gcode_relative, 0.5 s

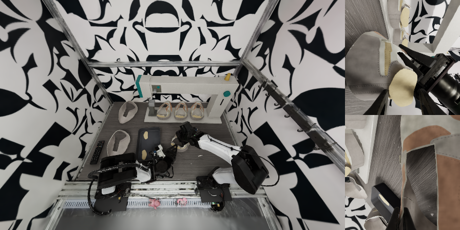R 295 -112 94, 50 36 -79, -71 -36 -61, 5. L 200 -86 106, 82 -57 -10, 10 -4 99, 43. Camera -71 -41 802, 62 -5 -78, -7 -100 1

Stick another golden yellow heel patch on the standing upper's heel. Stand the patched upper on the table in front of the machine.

T1 G91 G1 X-1.9 Y-14.2 Z14.4 A0.0 B-1.3 C6.4 S0.0
T2 G91 G1 X-28.5 Y41.8 Z20.2 A9.6 B-2.6 C-8.8 S42.1
